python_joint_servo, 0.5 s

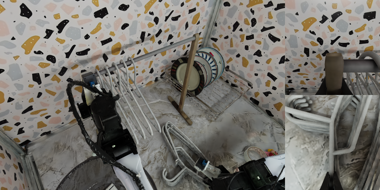R joints 70 94 55 -33 21 47, 172 -8 62, 46 15 -88, 33 -94 1, 6. L joints -7 105 99 4 -2 0, 568 250 416, 100 -7 -1, -7 -100 -1, 17. Camera 134 338 870, 52 -37 -77, -56 -83 1
right.servo_j([1.227, 1.634, 0.958, -0.575, 0.365, 0.824])
right.gripper.move(0.006)
left.servo_j([-0.128, 1.828, 1.722, 0.074, -0.043, 0.007])
left.gripper.move(0.017)

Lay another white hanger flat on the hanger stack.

right.servo_j([1.227, 1.628, 0.955, -0.581, 0.372, 0.836])
right.gripper.move(0.000)
left.gripper.move(0.000)
